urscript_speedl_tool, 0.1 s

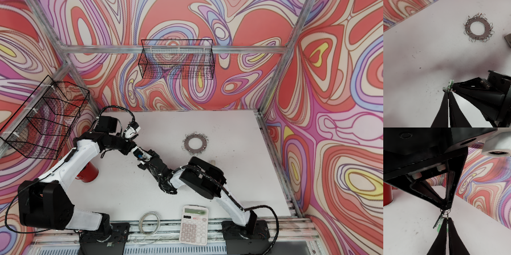R -259 737 459, -66 -2 75, 72 -30 63, 2. L -284 707 465, 35 83 44, 79 -1 -61, 1. Camera 873, 0 77 63, 100 0 0

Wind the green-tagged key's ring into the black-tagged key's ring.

speedl(in_tool([0.003, -0.003, 0.003, 0.00, 0.00, 0.00]), a=5) # right
rq_move(255) # right
speedl(in_tool([-0.004, 0.001, -0.002, 0.04, -0.03, -0.01]), a=5) # left
rq_move(255) # left
